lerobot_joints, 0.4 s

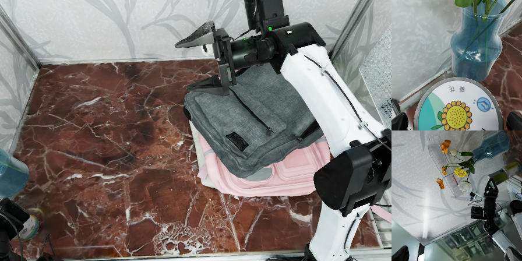R joints 18 113 117 -49 -78 70, 372 -17 372, -15 98 -14, -42 -19 -89, 92. L joints 51 10 25 -45 3 0, 129 446 178, 58 64 -51, 75 -66 1, 92. Camera -7 -26 789, 48 0 -87, -4 -100 -2
{"right_j1.pos": 17.8, "right_j2.pos": 113.3, "right_j3.pos": 116.6, "right_j4.pos": -49.4, "right_j5.pos": -77.8, "right_j6.pos": 70.3, "right_grip.pos": 99, "left_j1.pos": 50.7, "left_j2.pos": 10.5, "left_j3.pos": 25.1, "left_j4.pos": -45.0, "left_j5.pos": 2.5, "left_j6.pos": -0.2, "left_grip.pos": 99}

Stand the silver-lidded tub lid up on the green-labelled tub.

{"right_j1.pos": 17.8, "right_j2.pos": 113.3, "right_j3.pos": 116.6, "right_j4.pos": -49.4, "right_j5.pos": -77.8, "right_j6.pos": 70.3, "right_grip.pos": 100, "left_j1.pos": 51.4, "left_j2.pos": 18.0, "left_j3.pos": 35.7, "left_j4.pos": -63.5, "left_j5.pos": 2.8, "left_j6.pos": 1.0, "left_grip.pos": 100}
